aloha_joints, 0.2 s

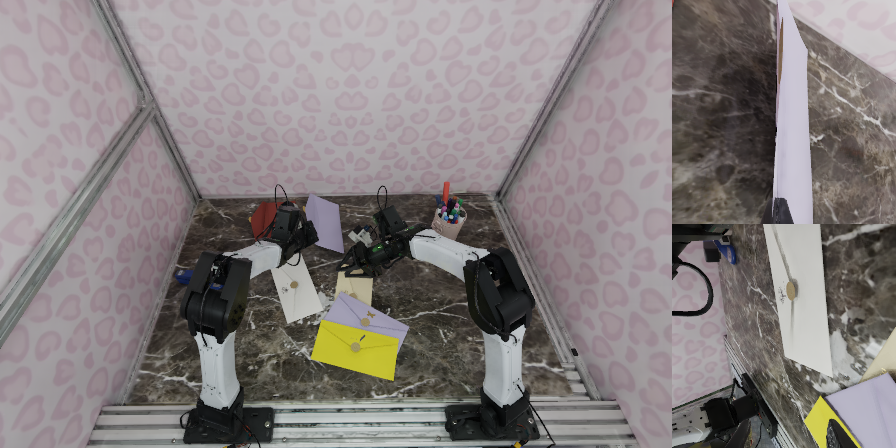R joints 27 118 86 -30 -52 34, 353 30 114, -12 83 -55, 5 -55 -84, 41. L joints -16 115 72 5 9 -37, 514 128 79, 69 -37 -62, 6 -83 56, 1. Camera -114 55 890, 63 0 -77, -1 -100 0
[-0.287, 2.015, 1.257, 0.088, 0.159, -0.646, 0.01, 0.477, 2.055, 1.496, -0.526, -0.903, 0.600, 0.45]

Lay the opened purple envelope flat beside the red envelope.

[-0.253, 2.100, 1.179, 0.314, 0.277, -0.654, 0.00, 0.475, 2.060, 1.497, -0.525, -0.901, 0.602, 0.45]
